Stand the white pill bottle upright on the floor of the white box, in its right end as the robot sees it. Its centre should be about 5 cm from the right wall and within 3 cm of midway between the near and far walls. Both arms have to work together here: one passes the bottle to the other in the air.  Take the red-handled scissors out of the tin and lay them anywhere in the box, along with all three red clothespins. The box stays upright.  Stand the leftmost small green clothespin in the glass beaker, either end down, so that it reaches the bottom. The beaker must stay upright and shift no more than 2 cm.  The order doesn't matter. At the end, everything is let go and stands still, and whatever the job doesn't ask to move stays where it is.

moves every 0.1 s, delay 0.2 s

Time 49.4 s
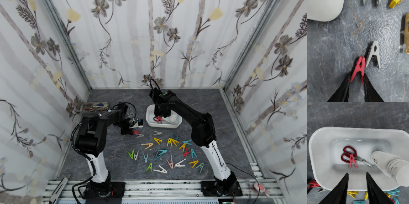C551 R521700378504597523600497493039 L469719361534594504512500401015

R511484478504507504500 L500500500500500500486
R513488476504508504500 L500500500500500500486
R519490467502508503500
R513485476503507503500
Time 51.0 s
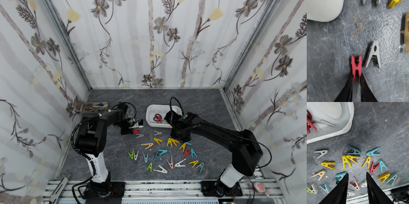C551 R542698339506598519594500467039 L469719361534594504512500401015

R518499473500508501500 L500482502
R517505472499508500500 L500478502
R518509470498508500500 L501475502
R514505477499507501500 L501475502
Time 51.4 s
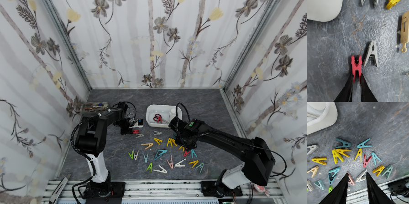C551 R548699329507598518592500460039 L469718360533594502512498401015

R508506487500506502500 L501473501
R503508494501504502500 L501472502
R500509498501503501500 L500473502
R499508499 L500475501
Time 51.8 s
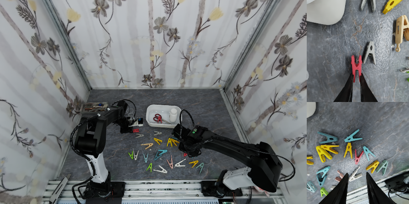C551 R552703322509599515589499454039 L469715361533594502512498401015

R499507500 L501477501
R501509500 L501477501
R501509499 L501477502503500499490
R501509499 L501476502503500499490
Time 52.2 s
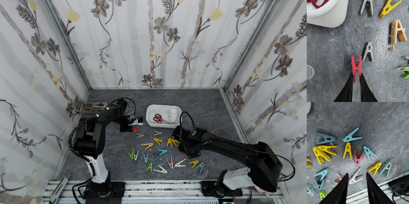C551 R552706322508598515588500452039 L468711361533594501512497401015

R501506499 L501479501503500499490
R501503499 L501482501503500499490
L501484500504500499490
R502500499 L501484501504500499490
